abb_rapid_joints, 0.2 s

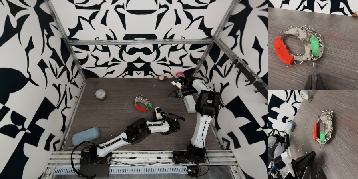R joints -10 133 109 -92 -64 -61, 408 -230 151, -1 92 -39, 56 -32 -76, 12. L joints -71 157 124 -59 -72 -92, 312 -109 37, 89 33 -30, 35 -94 -1, 5. Camera -116 62 885, 62 -1 -78, -1 -100 1
T_ROB_R: MoveAbsJ [-10.4,133.0,109.3,-92.2,-63.5,-61.1], vmax, fine, tool0;
T_ROB_R: g_MoveTo 12.2;
T_ROB_L: MoveAbsJ [-70.5,156.6,124.2,-59.3,-72.1,-92.5], vmax, fine, tool0;
T_ROB_L: g_MoveTo 5.1;

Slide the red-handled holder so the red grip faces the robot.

T_ROB_R: MoveAbsJ [-8.5,130.4,107.7,-87.7,-60.8,-56.5], vmax, fine, tool0;
T_ROB_R: g_MoveTo 11.8;
T_ROB_L: MoveAbsJ [-70.4,151.7,119.4,-54.5,-70.3,-88.0], vmax, fine, tool0;
T_ROB_L: g_MoveTo 4.8;
